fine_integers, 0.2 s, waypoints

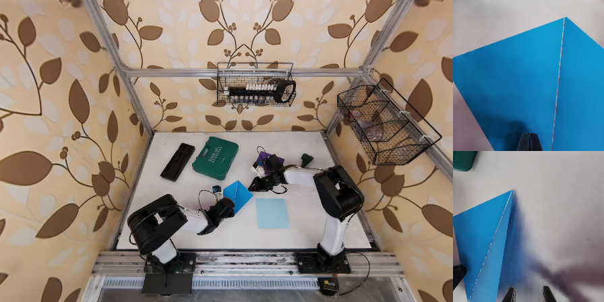R 323 -48 28, 6 62 -78, 30 -76 -58, 22. L 244 75 16, 64 -31 -70, 1 -91 41, 0. Camera -120 70 883, 63 1 -78, 0 -100 -1
32299,-4836,2790,-24583,-3560,-2042,2239,24446,7487,1595,25733,2180,9345,0

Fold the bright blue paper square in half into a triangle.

32104,-4473,4100,-22846,-2047,-3432,2188,24104,7817,920,26041,2142,9100,0
